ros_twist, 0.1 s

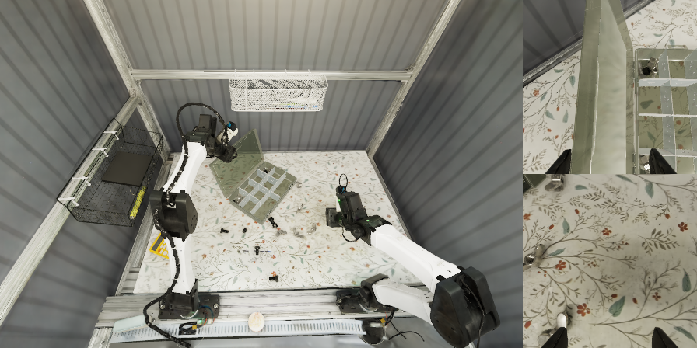R 294 -242 116, 63 0 -77, 1 -100 0, 58. L 530 179 235, 53 -38 -76, -59 -80 -1, 55. Camera -118 68 880, 63 -2 -77, -3 -100 0

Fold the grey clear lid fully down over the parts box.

right_twist: {linear: {x: 0.000, y: 0.000, z: 0.000}, angular: {x: 0.00, y: 0.00, z: 0.00}}
right_gripper: {position: 0.058}
left_twist: {linear: {x: -0.080, y: -0.102, z: 0.021}, angular: {x: 0.06, y: -0.01, z: -0.02}}
left_gripper: {position: 0.054}
